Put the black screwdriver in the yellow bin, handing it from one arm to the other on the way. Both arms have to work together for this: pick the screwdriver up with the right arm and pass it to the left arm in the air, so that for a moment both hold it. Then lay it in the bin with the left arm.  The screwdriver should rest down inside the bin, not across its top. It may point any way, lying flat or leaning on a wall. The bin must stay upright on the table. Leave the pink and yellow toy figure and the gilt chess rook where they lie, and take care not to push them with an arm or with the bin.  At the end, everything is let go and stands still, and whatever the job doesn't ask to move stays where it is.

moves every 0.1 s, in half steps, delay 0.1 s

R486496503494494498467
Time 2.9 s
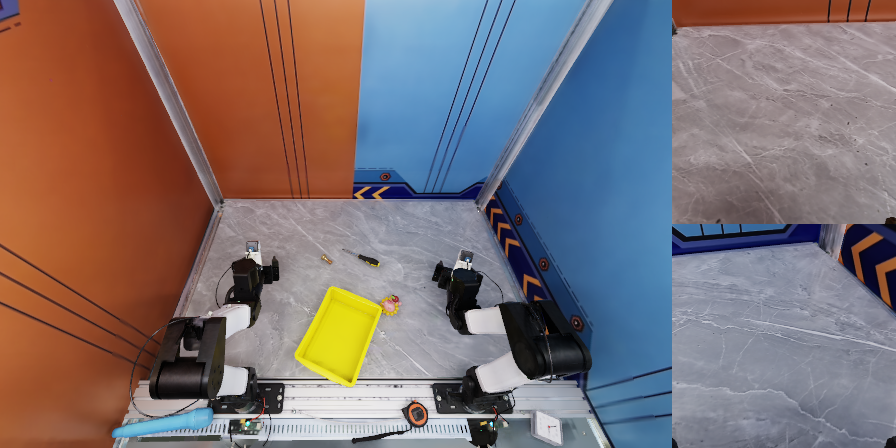C550 R600704373533535588594494467095 L433698377489540591599508508095

R471494508491488496467
R440484516481476495483
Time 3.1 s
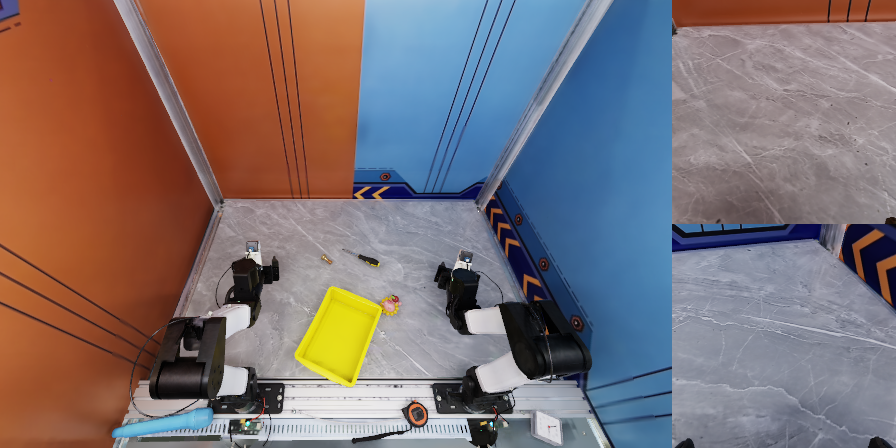C550 R600705372532537587594493468072 L433698377489540591599508508095

R418468529476466491500
R398460536468456490500
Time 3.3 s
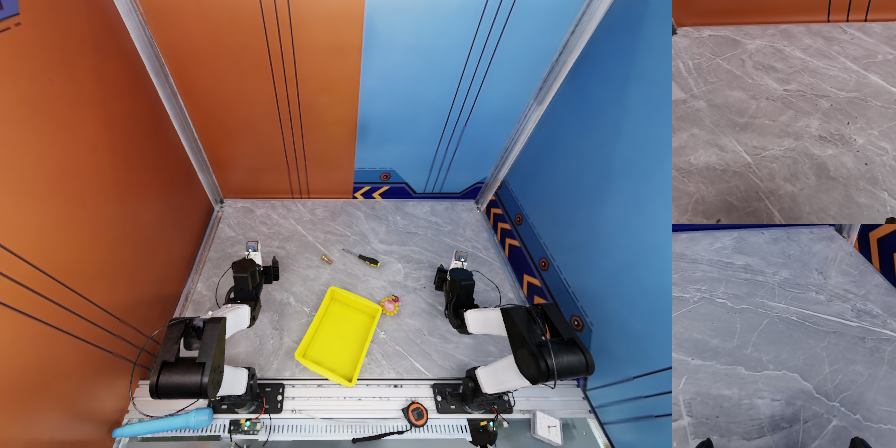C550 R595705373527542587596491474063 L433698377489540591599508508095

R387470532458448486500
R384490522447444482500
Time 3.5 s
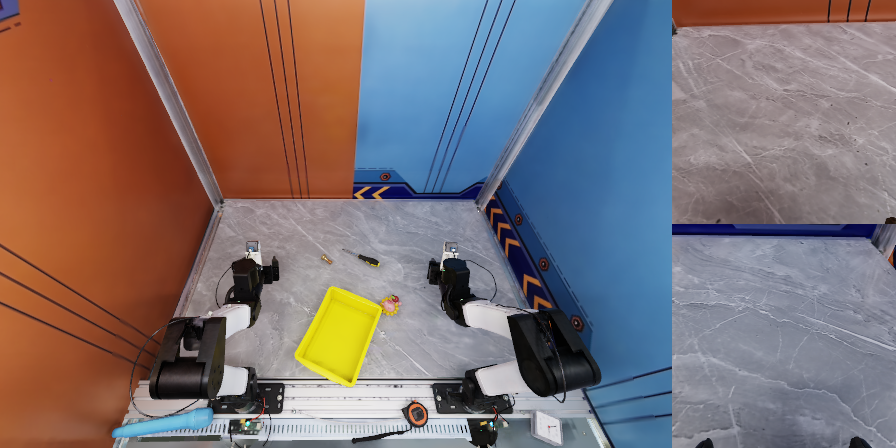C550 R587700377518545587598488486063 L433698377489540591599508508095

R385500516443442480500
R389510511441442480500
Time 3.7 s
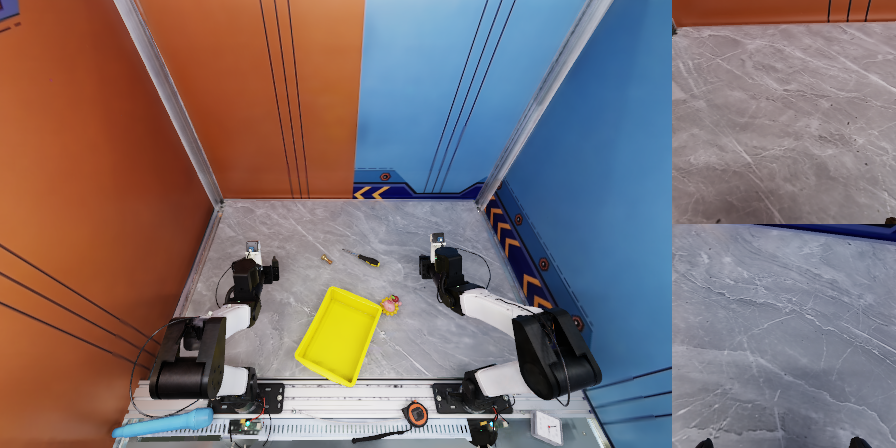C550 R577697380508554584599483502063 L433698377489540591599508508095

R393522504438440478500
R399526500438440478500
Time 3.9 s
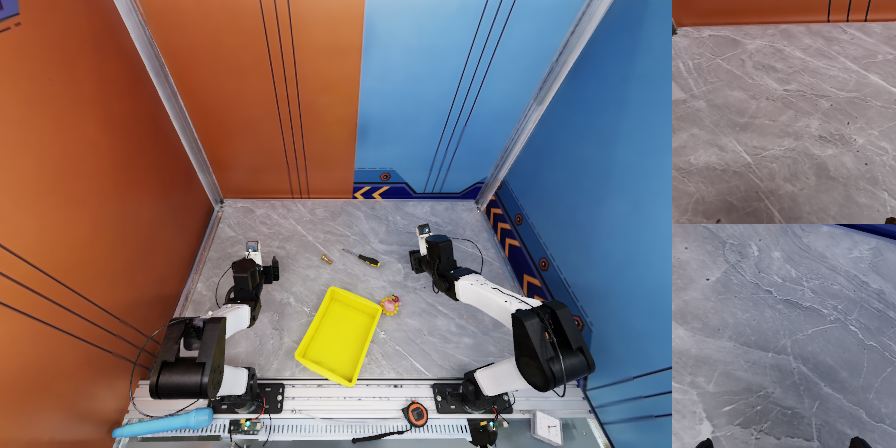C550 R568696383498563578596480518063 L433698377489540591599508508095

R403522497437438480500
R406520494439438481500
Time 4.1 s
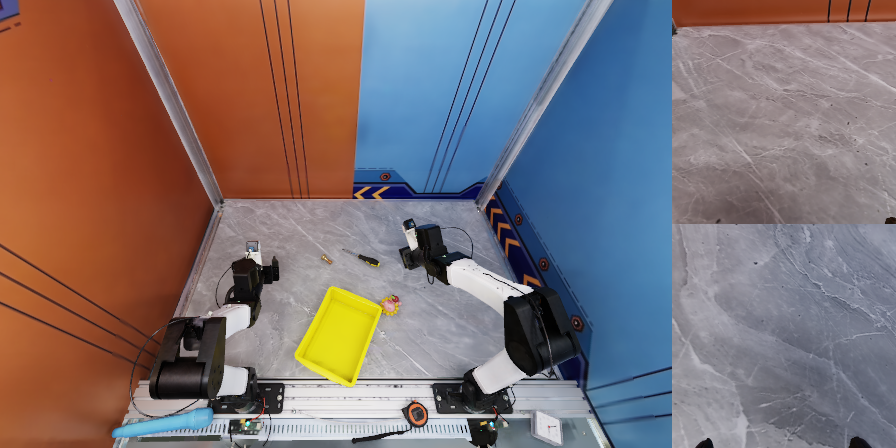C550 R560697385491573567592479535063 L433698377489540591599508508095

R408522488439438481500
R414526484439436481500
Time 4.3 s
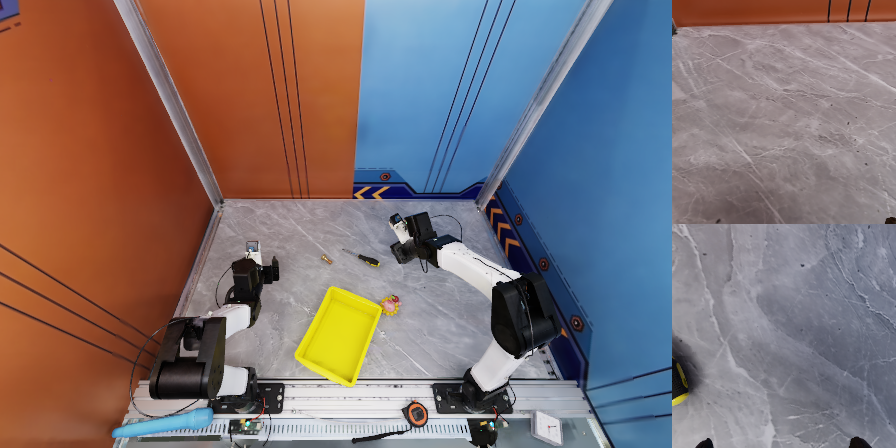C550 R553697388486582556585481550063 L433698377489540591599508508095

R418530479439436481500
R433530472443442482500
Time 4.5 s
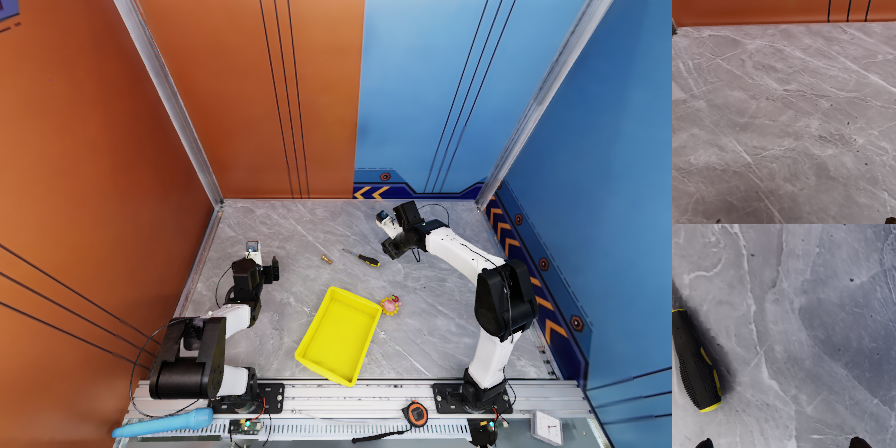C550 R545698390482588543575484564063 L433698377489540591599508508095

R447528465444446483500
R467524457452458486500
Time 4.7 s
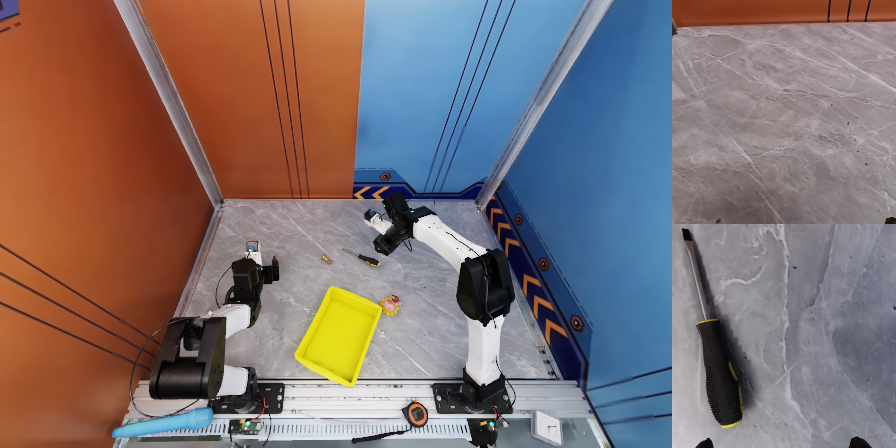C550 R539700392480593531565489575063 L433698377489540591599508508095

R479518460460466487500
R494514455469478490500
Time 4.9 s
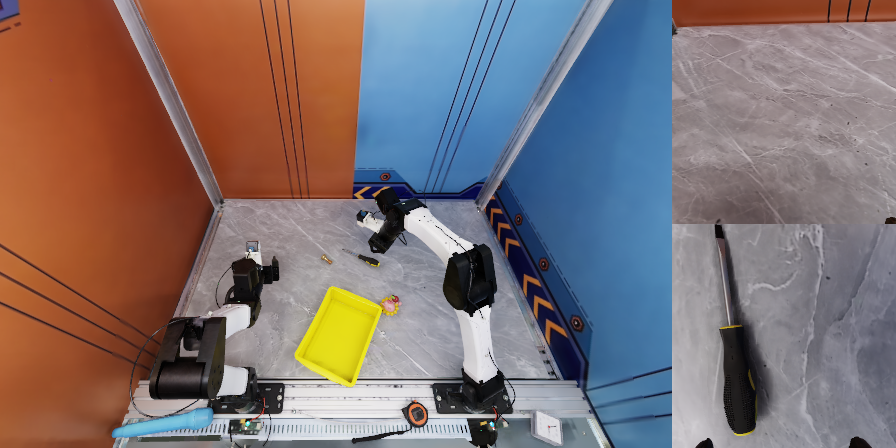C550 R535701393480596521557494582063 L433698377489540591599508508095

R500508461479486494500
R503506465484492496500
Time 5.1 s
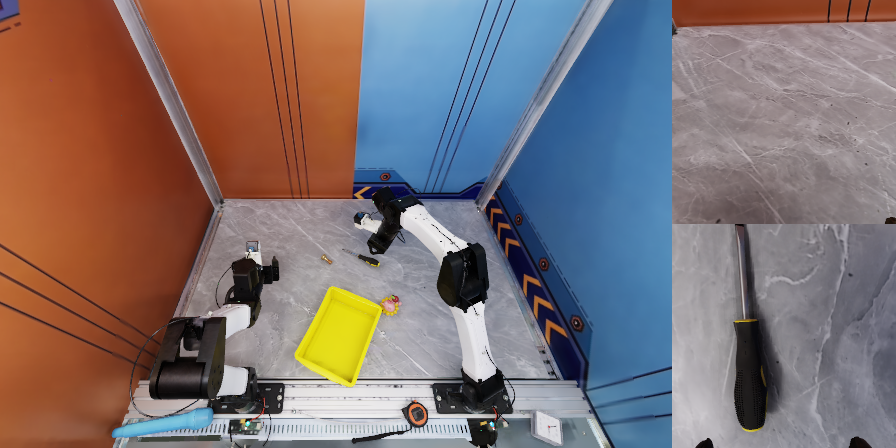C550 R534702391482597515553497585063 L433698377489540591599508508095

R501502475488494498500
R500502478490496498500
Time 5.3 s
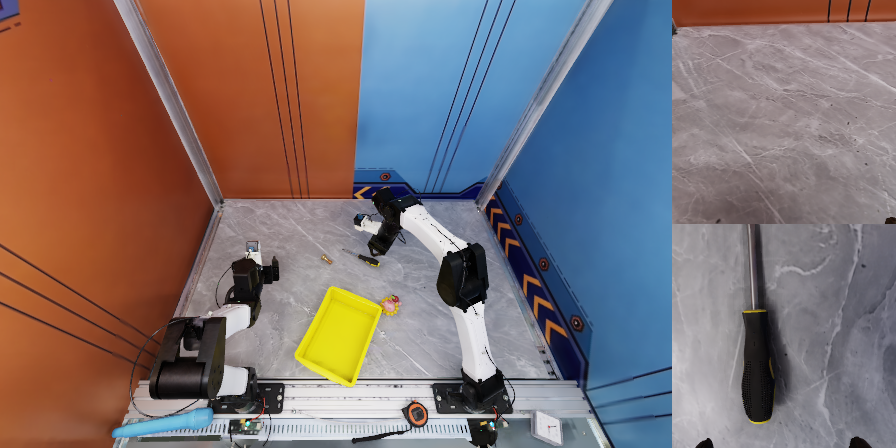C550 R535702390482598513552498585063 L433698377489540591599508508095

R499502480490496498500
R497500486494496500500
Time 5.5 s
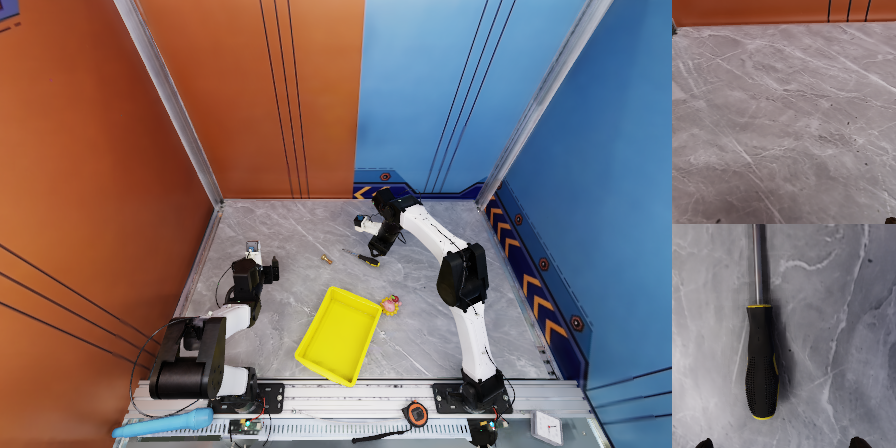C550 R535703389483598511552500586063 L433698377489540591599508508095

R497500492
R498504495
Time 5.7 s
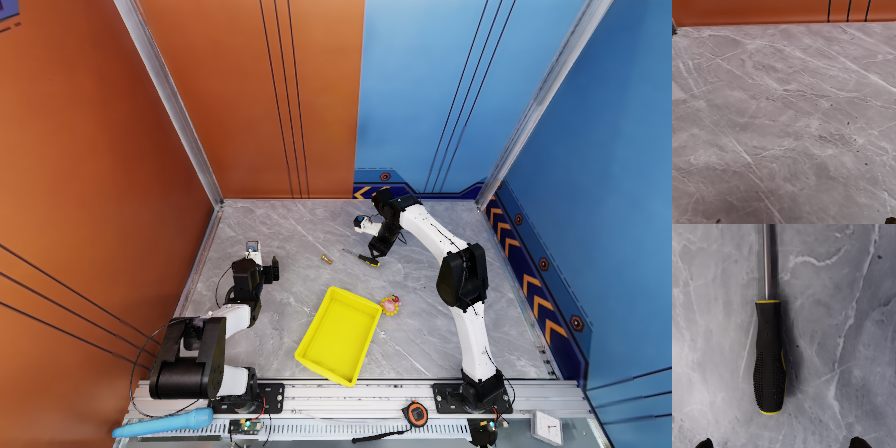C550 R535702388482598509551501586063 L433698377489540591599508508095

R500504500
hold
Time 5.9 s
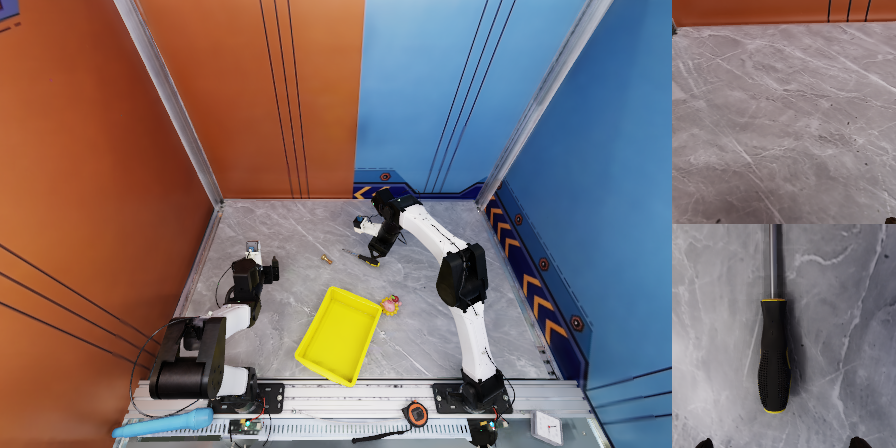C550 R535702387482598508550502587063 L433698377489540591599508508095

hold
hold
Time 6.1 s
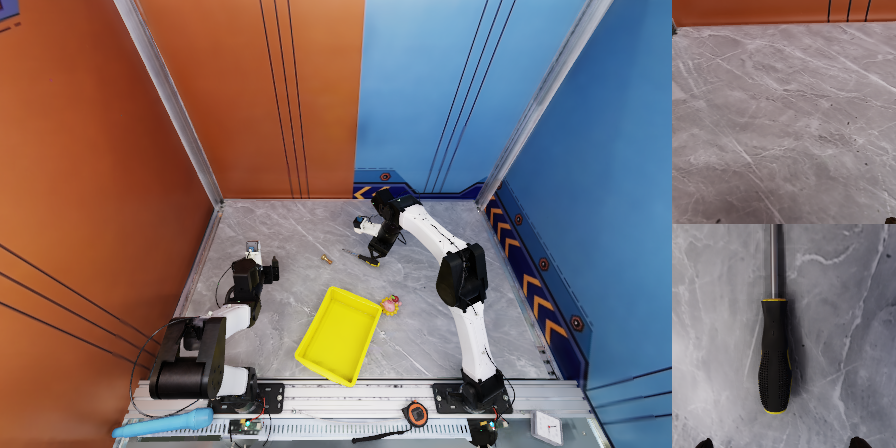C550 R535703387482598508550502587063 L433698377489540591599508508095

hold
hold
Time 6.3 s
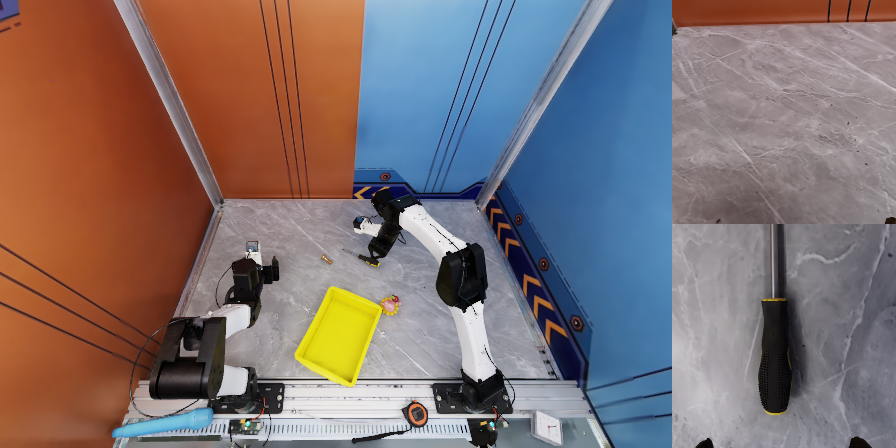C550 R535703387482598508550502587063 L433698377489540591599508508095

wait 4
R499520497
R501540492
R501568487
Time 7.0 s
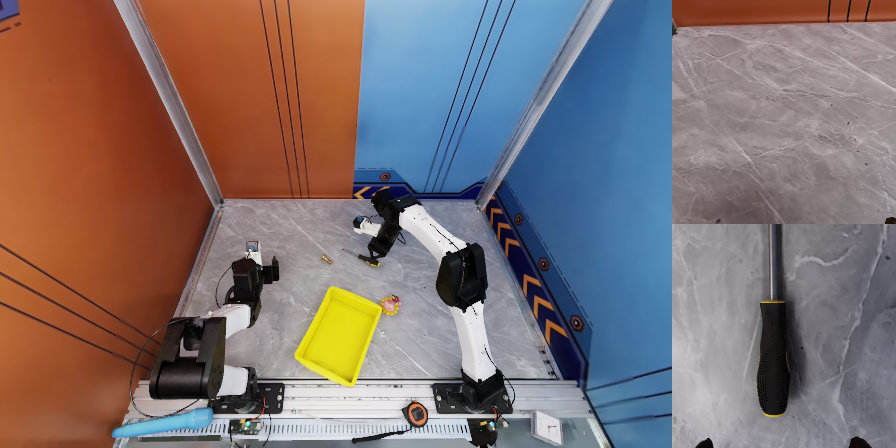C550 R535704387482598508550502587063 L433698377489540591599508508095

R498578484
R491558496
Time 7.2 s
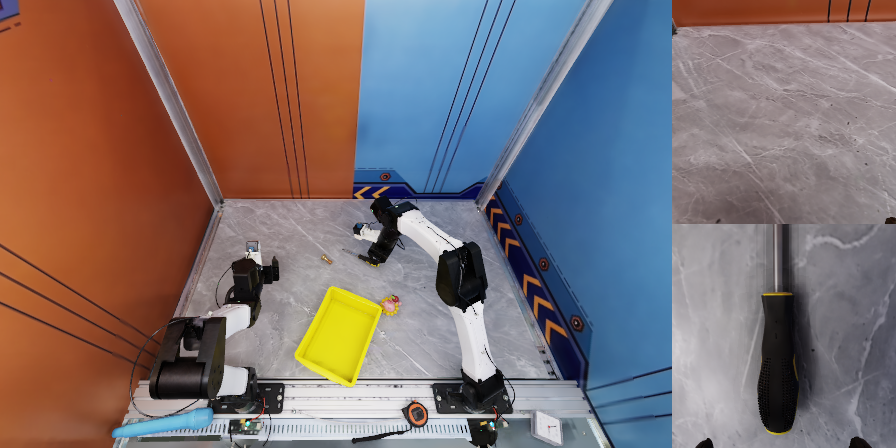C550 R535712385484599505550504587063 L433698377489540591599508508095

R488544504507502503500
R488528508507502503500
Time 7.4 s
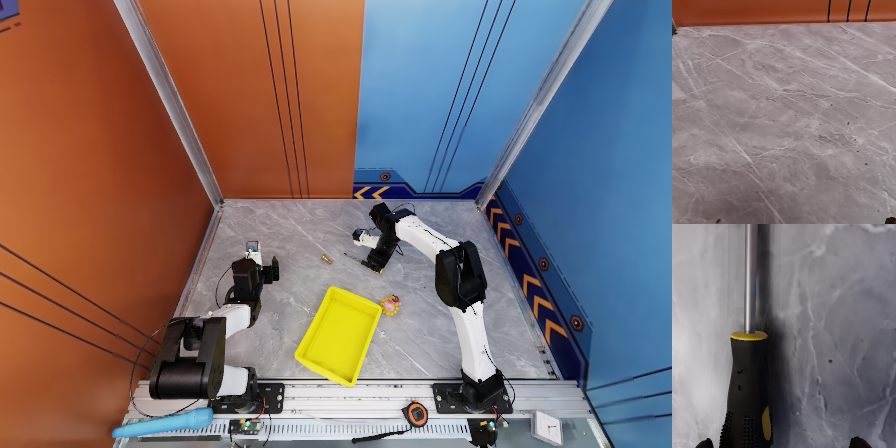C550 R535717384483598505549504587063 L433698377489540591599508508095

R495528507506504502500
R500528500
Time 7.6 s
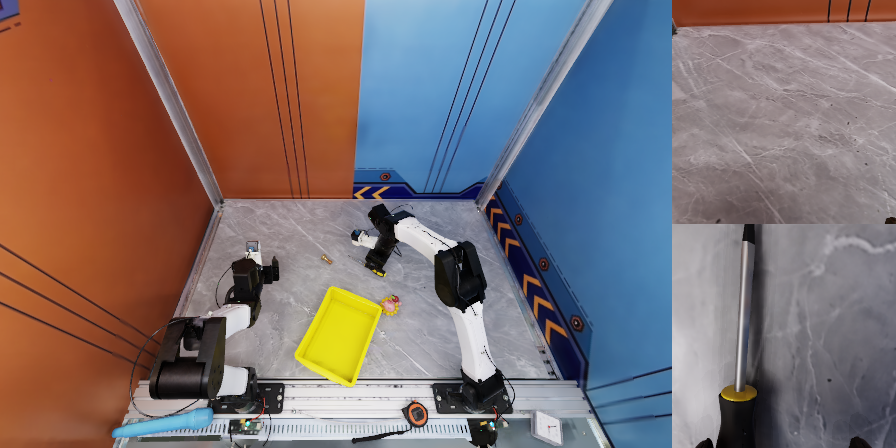C550 R533718386482598508549502587063 L433698377489540591599508508095

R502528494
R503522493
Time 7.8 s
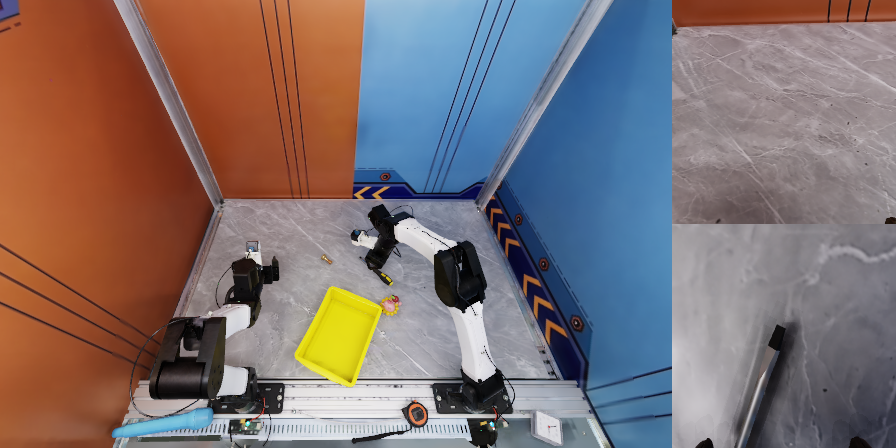C550 R533719386481598509549501587063 L433698377489540591599508508095

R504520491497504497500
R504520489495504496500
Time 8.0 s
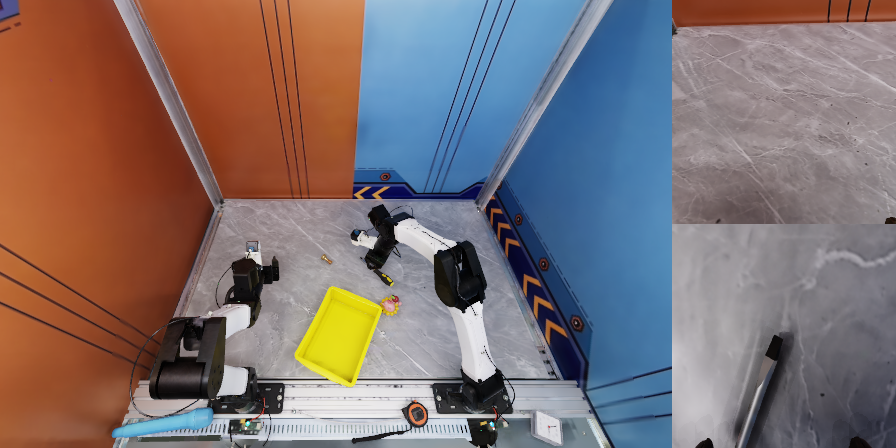C550 R533719387481598510549501587063 L433698377489540591599508508095

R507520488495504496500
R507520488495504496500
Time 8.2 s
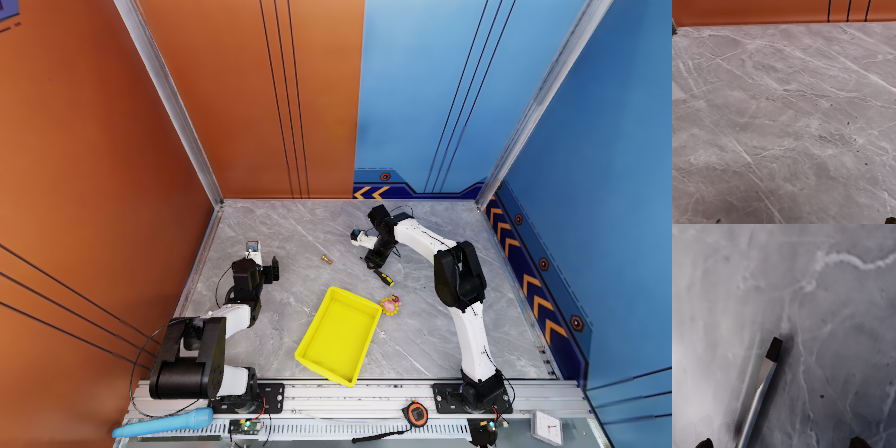C550 R533719387481598510549501587063 L433698377489540591599508508095

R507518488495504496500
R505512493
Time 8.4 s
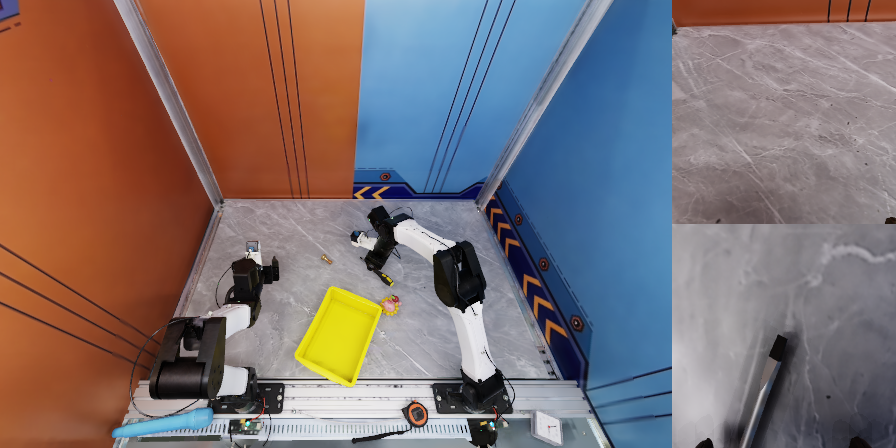C550 R533720386481598509549502587063 L433698377489540591599508508095

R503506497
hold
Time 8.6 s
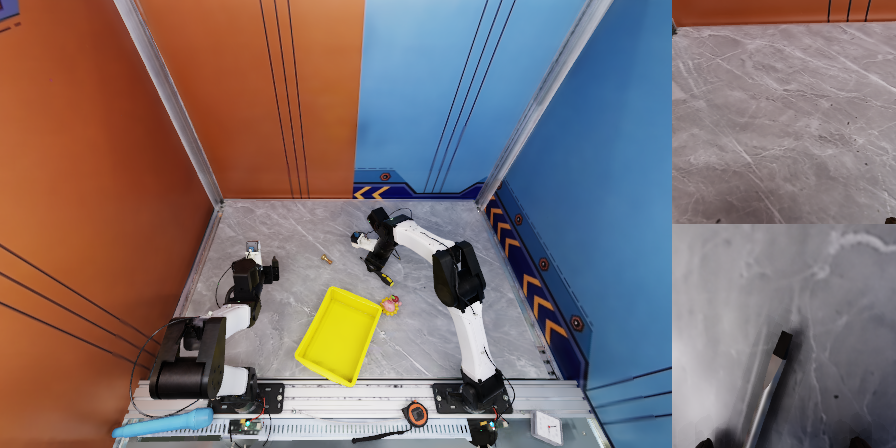C550 R533721385482598508550502587063 L433698377489540591599508508095

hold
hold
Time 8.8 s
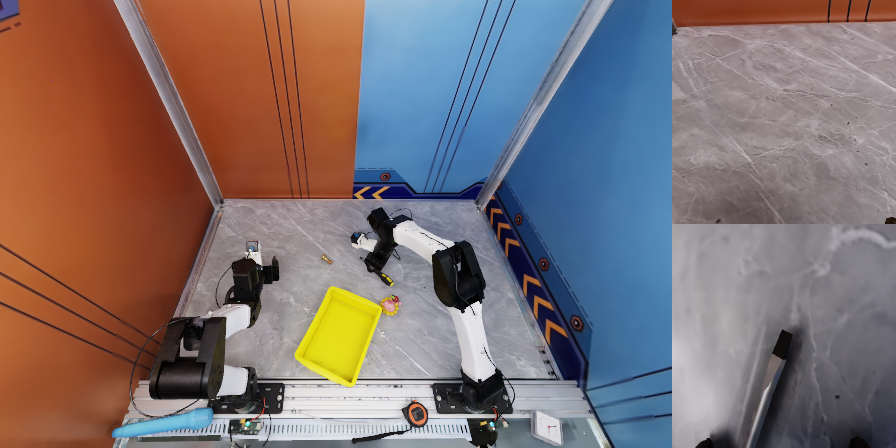C550 R533722385482598508550502586063 L433698377489540591599508508095

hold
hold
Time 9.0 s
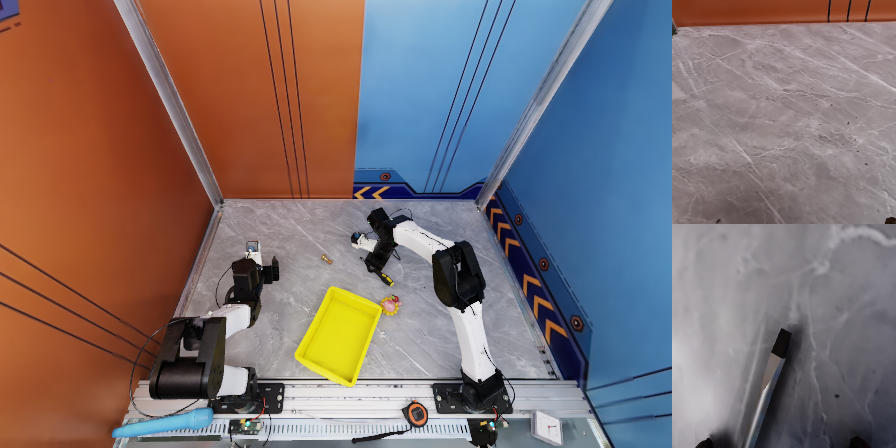C550 R533722385483598508551502586063 L433698377489540591599508508095

R509488488500502500500
R516476474500506500500
R535456449500514500500
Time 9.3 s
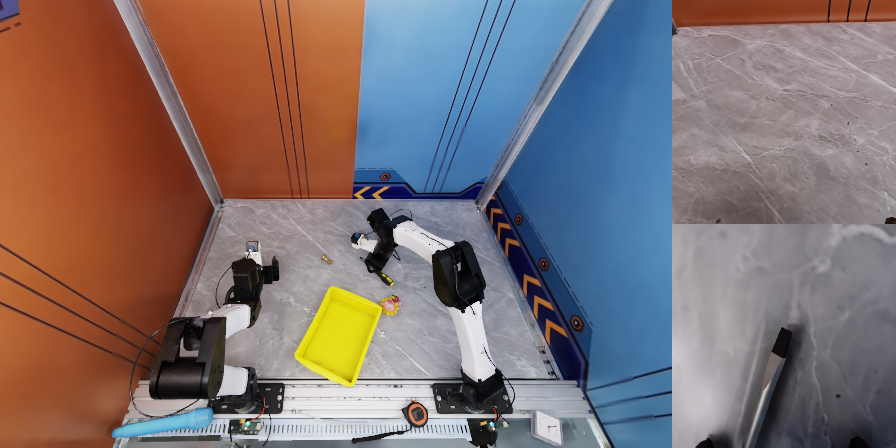C550 R534722385482598508551502586063 L433698377489540591599508508095

R548436426500522500500
R555428418502534501500
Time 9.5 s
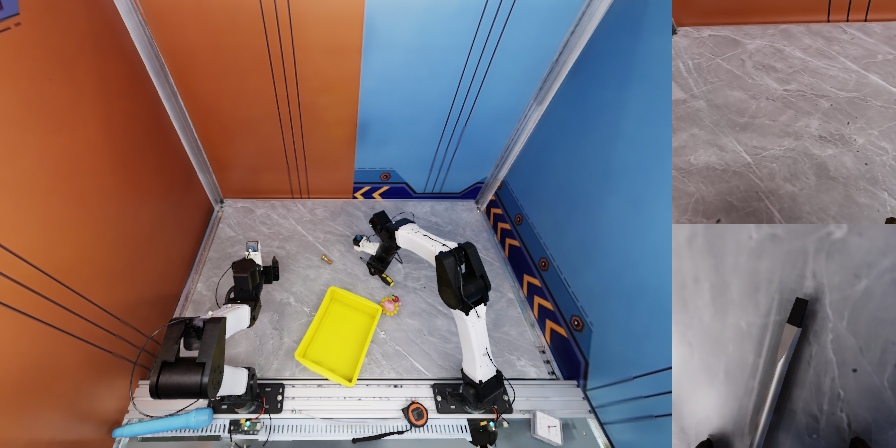C550 R536722380484598507553503585063 L433698377489540591599508508095

R552426421507546503500
R536456452509542504500
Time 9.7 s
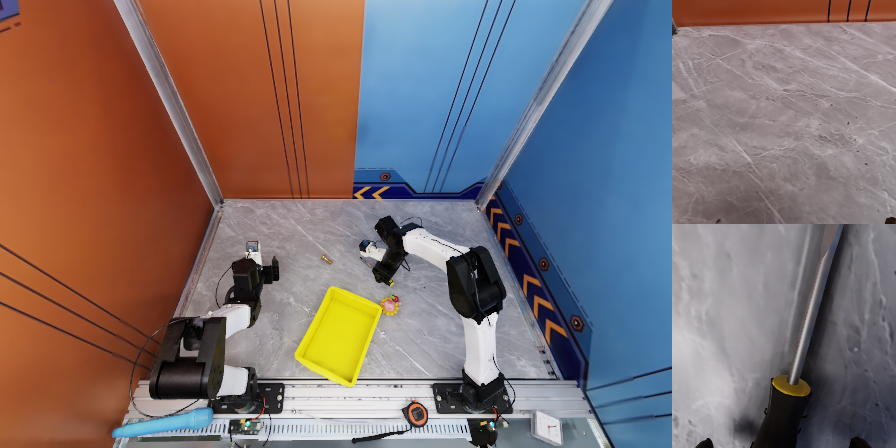C550 R541718371486599506559504580063 L433698377489540591599508508095

R520492476511538504500
R506516502509524505500
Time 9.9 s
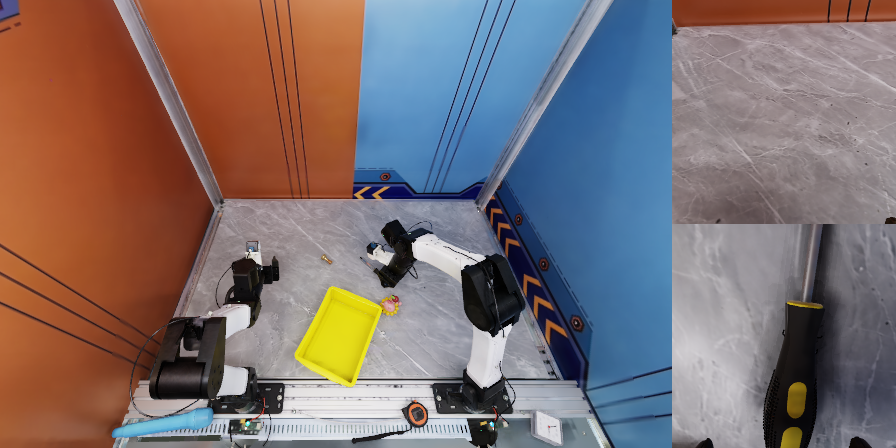C550 R544715366487599508568503574063 L433698377489540591599508508095

R498526510507516505500
R492512521509508505500
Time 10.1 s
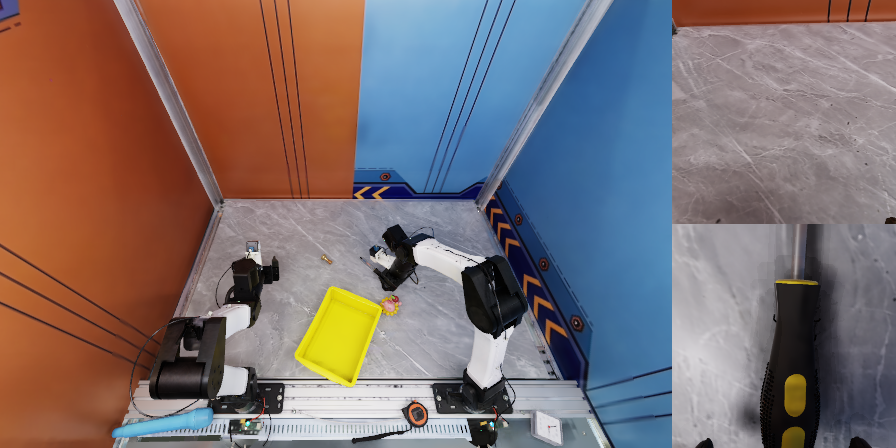C550 R546719364487599509572503569063 L433698377489540591599508508095

R490510522509504504500
R494512515506502502500
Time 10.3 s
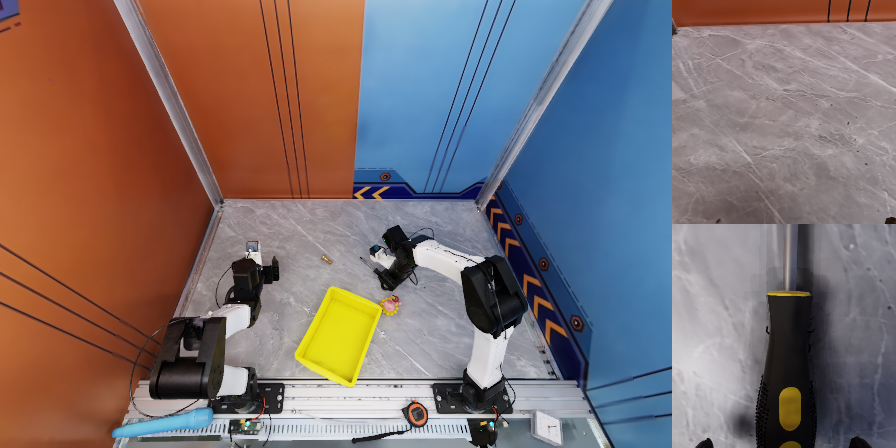C550 R545719365486598511573502568063 L433698377489540591599508508095

R497512507
R498506506
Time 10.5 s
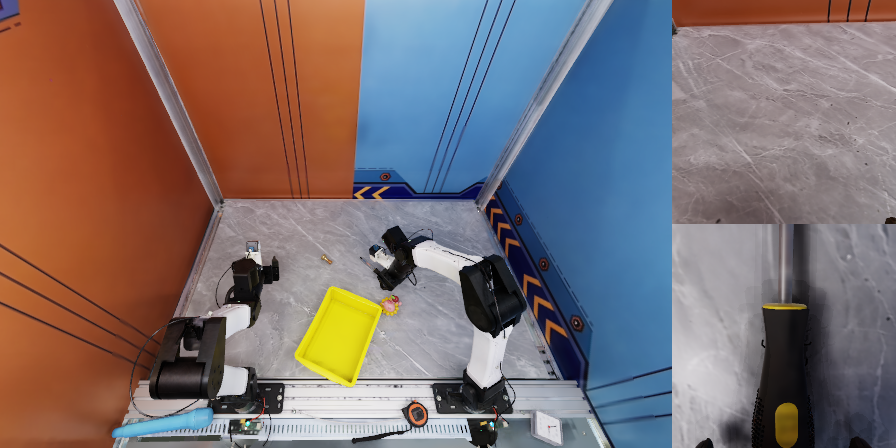C550 R545720366486598512574502568063 L433698377489540591599508508095

R498502506
R498500506
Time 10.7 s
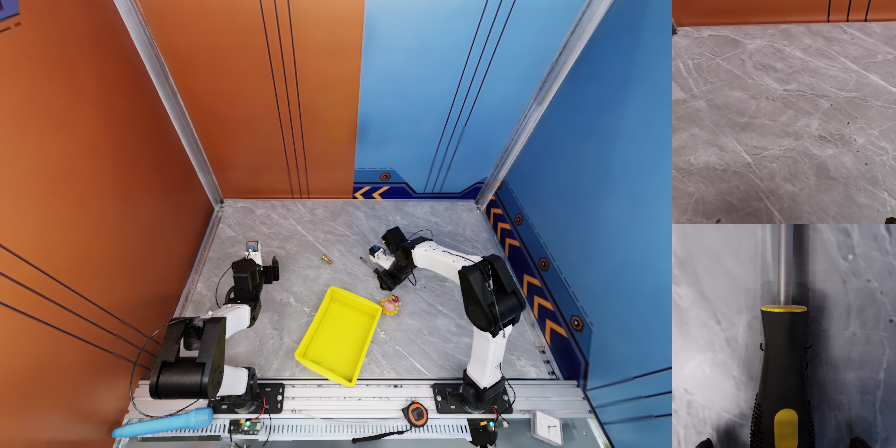C550 R545721366486598512574502568063 L433698377489540591599508508095

R499500504
hold
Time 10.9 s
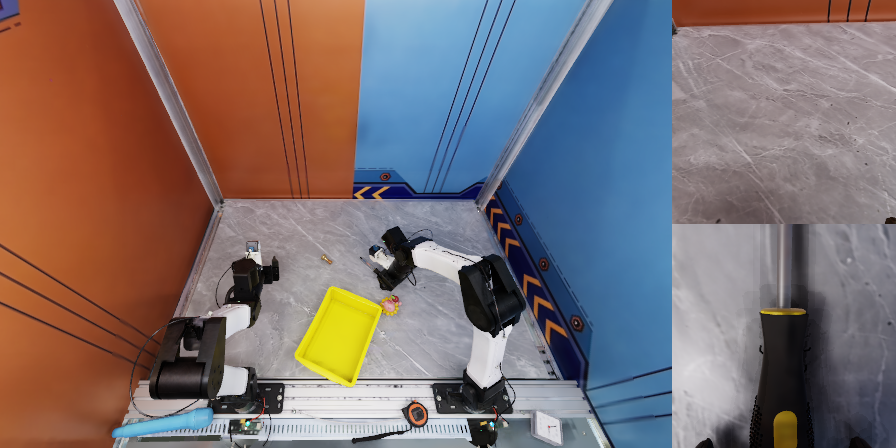C550 R544721366486598513574502568063 L433698377489540591599508508095

hold
R499500502502500501460
R499500502500500500460
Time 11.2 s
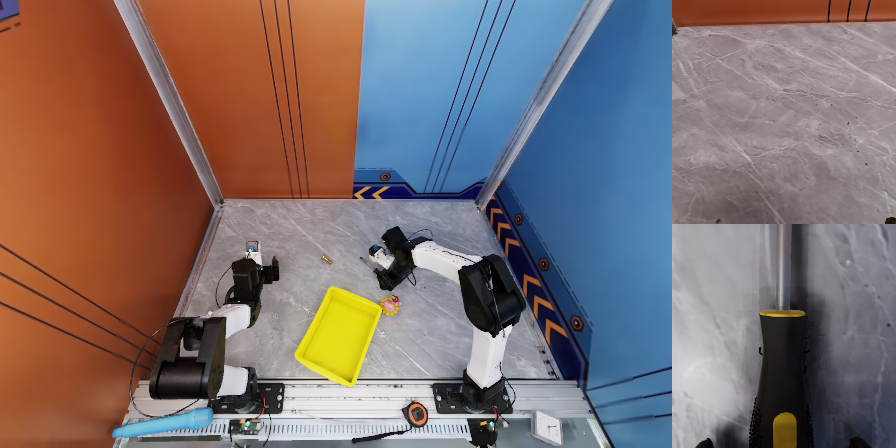C550 R544721367485598513574502568054 L433698377489540591599508508095

R500500500500500500460
R500500500500500500476
